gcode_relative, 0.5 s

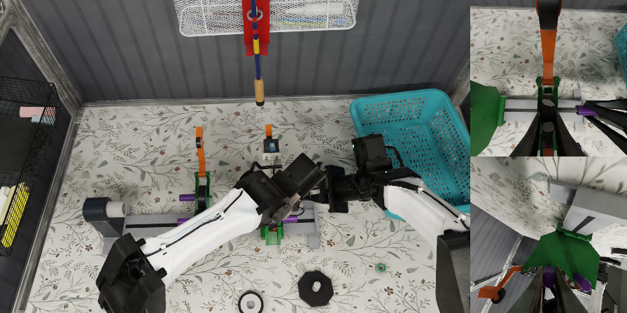R 380 -109 115, 20 76 -62, -94 -2 -33, 17. L 372 -30 150, 56 2 -83, 2 -100 0, 18. Camera -16 -7 924, 53 7 -85, 2 -100 -7

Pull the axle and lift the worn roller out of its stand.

T1 G91 G1 X-0.4 Y1.6 Z0.1 A0.0 B0.0 C0.0 S11.2
T2 G91 G1 X-0.1 Y0.2 Z23.0 A0.0 B-0.1 C0.0 S12.9
